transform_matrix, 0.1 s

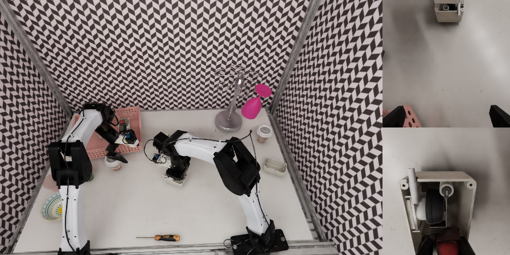R 287 -47 52, 1 -2 -100, 86 -51 2, 28. L 403 154 99, -27 -54 -80, -87 49 -3, 87. Camera -147 -36 874, 64 -9 -76, -14 -99 0
right matrix: 0.511 0.859 0.007 0.287 0.859 -0.511 -0.023 -0.047 -0.017 0.018 -1.000 0.052; gripper: 0.028
left matrix: -0.406 -0.874 -0.269 0.403 -0.691 0.486 -0.536 0.154 0.599 -0.032 -0.800 0.099; gripper: 0.087

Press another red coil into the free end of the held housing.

right matrix: 0.493 0.868 0.065 0.290 0.859 -0.497 0.125 -0.043 0.140 -0.006 -0.990 0.036; gripper: 0.000
left matrix: -0.387 -0.874 -0.293 0.395 -0.693 0.486 -0.532 0.155 0.607 -0.003 -0.794 0.102; gripper: 0.088
